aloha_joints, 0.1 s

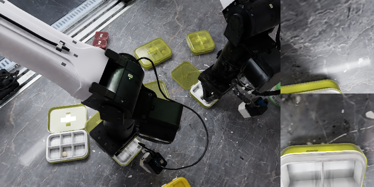R joints 27 122 89 -62 4 27, 344 -143 35, -4 -10 -99, 0 -100 10, 31. L joints -22 136 111 -61 11 -16, 432 96 30, -1 -20 -98, -12 -97 20, 7. Camera 484 -221 569, -31 34 -89, 74 67 0
[-0.376, 2.375, 1.946, -1.070, 0.190, -0.271, 0.08, 0.468, 2.122, 1.554, -1.077, 0.069, 0.468, 0.33]

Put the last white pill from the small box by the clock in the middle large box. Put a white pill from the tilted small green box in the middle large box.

[-0.376, 2.393, 1.953, -1.076, 0.188, -0.271, 0.09, 0.468, 2.155, 1.560, -1.087, 0.065, 0.468, 0.34]
